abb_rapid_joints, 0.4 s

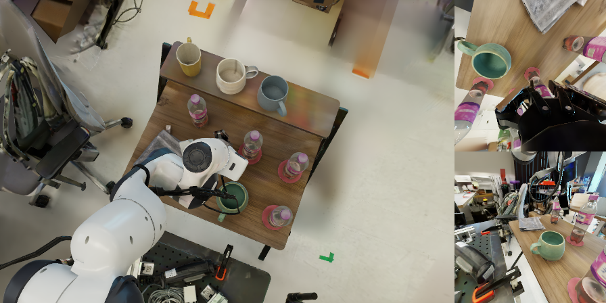R joints 32 28 -29 -125 19 169 46, 640 6 172, 32 -11 -94, 78 60 20, 44. Camera 391 -90 1264, 22 10 -97, 40 -91 0
MoveAbsJ [32.4,28.3,-28.5,-125.1,18.7,168.8,46.0], vmax, fine, tool0;
g_MoveTo 43.9;

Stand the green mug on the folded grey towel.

MoveAbsJ [32.4,24.9,-27.9,-135.5,22.0,175.9,47.6], vmax, fine, tool0;
g_MoveTo 43.7;
